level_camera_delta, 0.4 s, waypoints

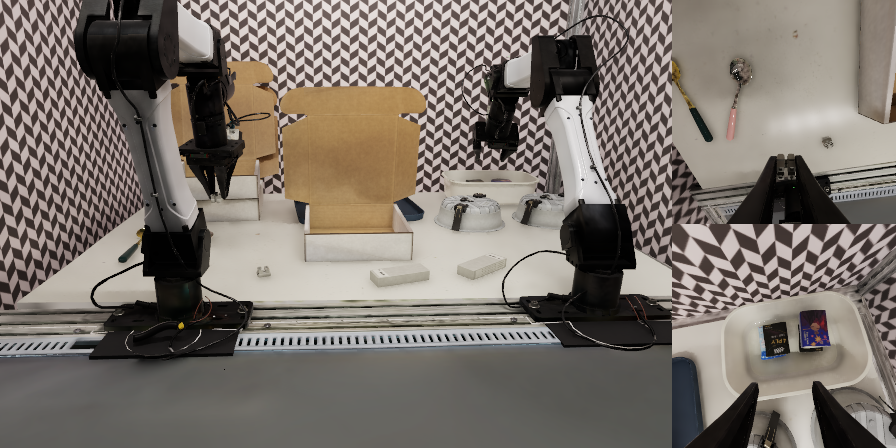R 397 209 1234, 7 81 59, 99 3 -15, 54. L -215 207 852, 2 99 15, 99 1 -16, 17. Camera 340, 0 30 95, 100 0 0

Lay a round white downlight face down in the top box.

R531501370479571511501 L500500500500500500483
